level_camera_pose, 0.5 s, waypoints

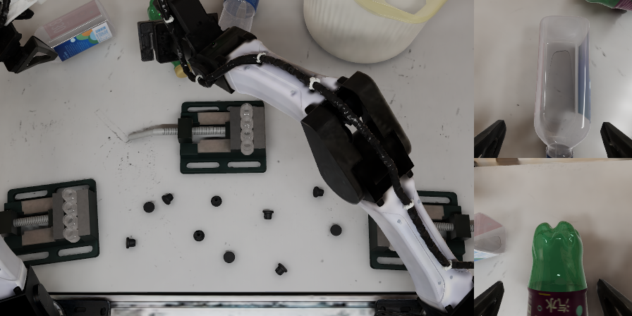R -125 831 532, -41 66 63, 91 27 32, 94. L -356 819 518, 50 81 32, 53 0 -85, 94. Camera 878, -1 94 33, 100 1 0
R469708383459566563591527532094 L411705380550581532553500415094

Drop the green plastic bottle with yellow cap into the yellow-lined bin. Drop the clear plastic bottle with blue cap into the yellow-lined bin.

R467711386459565564591527531094 L415711380550582530552499415094
